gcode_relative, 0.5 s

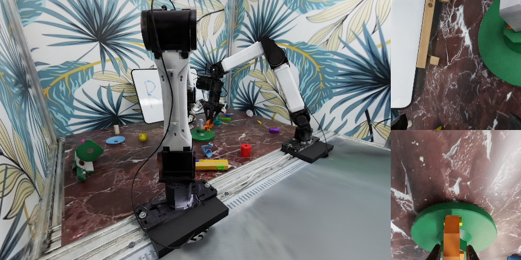R 349 -79 75, -5 24 -97, -99 -17 1, 24. L 349 91 100, 71 -29 -64, -70 -21 -69, 93. Camera -301 462 349, 77 -53 -36, -57 -82 0

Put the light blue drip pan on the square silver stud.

T1 G91 G1 X0.9 Y-3.0 Z22.6 A0.0 B0.0 C0.0 S23.8
T2 G91 G1 X58.0 Y109.5 Z0.5 A-11.5 B18.2 C32.3 S93.4
